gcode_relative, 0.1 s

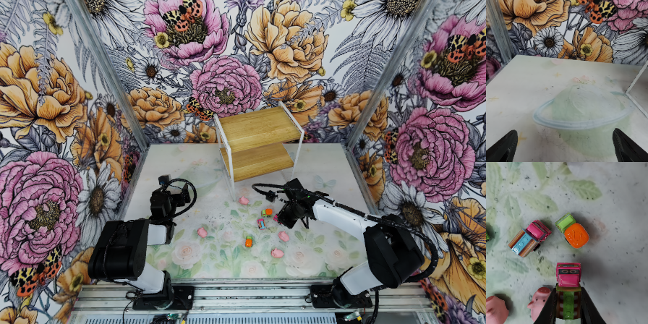R 271 -126 66, 23 28 -93, 79 -61 1, 24. L 389 319 119, 96 4 -27, 6 -100 7, 90. Camera -126 42 893, 64 -1 -77, -1 -100 1

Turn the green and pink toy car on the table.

T1 G91 G1 X-1.2 Y14.0 Z3.5 A0.1 B0.0 C3.5 S19.2
